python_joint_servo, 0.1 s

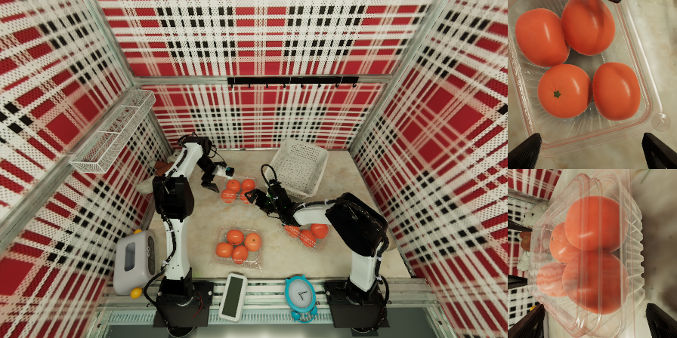R joints 41 114 55 29 -9 65, 363 57 65, 53 68 -51, -2 -59 -81, 94. L joints -4 134 125 -86 23 105, 428 211 113, -12 -39 -92, -95 31 -1, 94. Camera -51 54 796, 64 0 -77, -1 -100 0
right.servo_j([0.722, 1.993, 0.957, 0.503, -0.161, 1.135])
right.gripper.move(0.094)
left.servo_j([-0.074, 2.340, 2.189, -1.504, 0.397, 1.837])
left.gripper.move(0.094)

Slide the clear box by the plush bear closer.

right.servo_j([0.717, 1.973, 0.955, 0.561, -0.217, 1.126])
left.servo_j([-0.090, 2.325, 2.162, -1.545, 0.455, 1.829])
